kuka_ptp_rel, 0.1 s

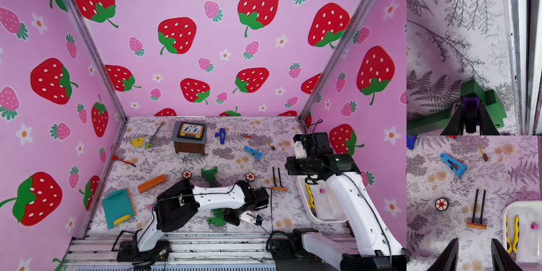R joints 3 62 67 -66 2 2, 261 -296 221, 50 0 -87, 0 -100 0, 41. L joints -73 121 91 -67 -6 37, 127 -45 41, 6 15 -99, -93 36 -1, 18. Camera -122 61 885, 64 0 -77, -1 -100 -1

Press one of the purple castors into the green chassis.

R: GRIP(42.3)
L: PTP_REL {A1 -0.01, A2 -0.31, A3 0.63, A4 -0.88, A5 0.01, A6 -0.01}
L: GRIP(32.3)
